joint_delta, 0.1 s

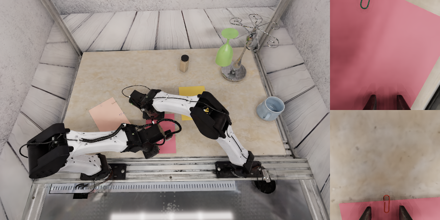R joints 59 130 101 -54 13 61, 275 71 15, 26 -2 -97, -6 -100 1, 33. L joints -67 77 33 -28 -2 -1, 107 74 15, 16 -25 -96, -91 -42 -4, 22. Camera -122 9 825, 47 1 -88, -1 -100 -2

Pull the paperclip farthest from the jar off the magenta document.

R498502488507498496501 L501524484513518510499
